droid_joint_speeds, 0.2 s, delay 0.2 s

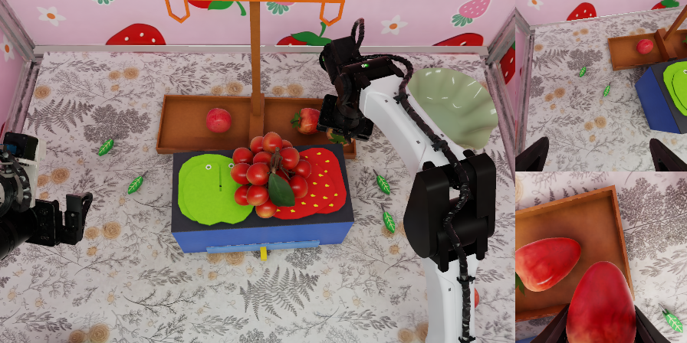R joints 18 132 116 -63 6 32, 477 -172 80, 22 -4 -98, -26 -97 -2, 55. L joints 7 52 62 -56 11 13, 253 305 263, 70 -11 -71, -17 -99 -1, 96. Camera 5 -6 867, 43 1 -90, 0 -100 -1

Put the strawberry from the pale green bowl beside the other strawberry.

[0.01, 0.05, -0.04, 0.07, 0.02, 0.00, 0.48, 0.00, 0.00, 0.00, 0.00, 0.00, 0.00, 0.00]
